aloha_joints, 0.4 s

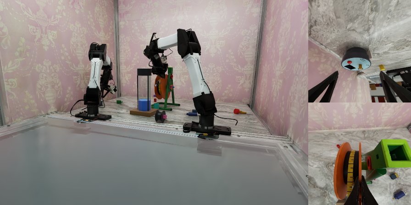R joints 54 113 109 -60 40 51, 359 8 218, 71 -11 -70, -11 -99 4, 5. L joints 23 120 97 -82 -15 48, 294 471 74, -34 14 -93, -45 -89 3, 93. Camera -796 -343 273, 92 33 -19, 34 -94 0
[0.396, 2.099, 1.688, -1.430, -0.259, 0.843, 1.00, 0.944, 1.980, 1.909, -1.048, 0.695, 0.886, 0.05]

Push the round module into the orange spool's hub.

[0.412, 2.090, 1.601, -1.318, -0.271, 0.854, 1.00, 0.944, 1.980, 1.909, -1.048, 0.695, 0.886, 0.00]
